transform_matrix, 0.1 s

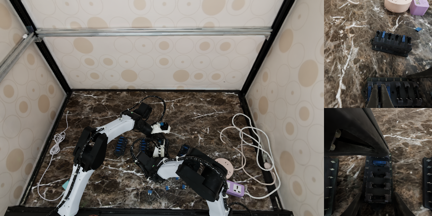R 313 -73 24, 75 -19 -64, -22 -98 3, 46. L 380 -87 52, -21 -75 -62, -97 25 3, 4. Camera -100 -74 929, 62 -1 -79, -2 -100 -1
right matrix: 0.630 -0.216 0.746 0.313 -0.114 -0.976 -0.186 -0.073 0.768 0.032 -0.639 0.024; gripper: 0.046
left matrix: -0.137 -0.967 -0.212 0.380 -0.608 0.252 -0.753 -0.087 0.782 0.026 -0.623 0.052; gripper: 0.004

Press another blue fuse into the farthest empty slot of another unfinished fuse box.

right matrix: 0.624 -0.223 0.749 0.314 -0.117 -0.974 -0.193 -0.074 0.773 0.032 -0.634 0.025; gripper: 0.040
left matrix: -0.157 -0.968 -0.197 0.380 -0.603 0.252 -0.757 -0.087 0.782 0.000 -0.623 0.066; gripper: 0.000
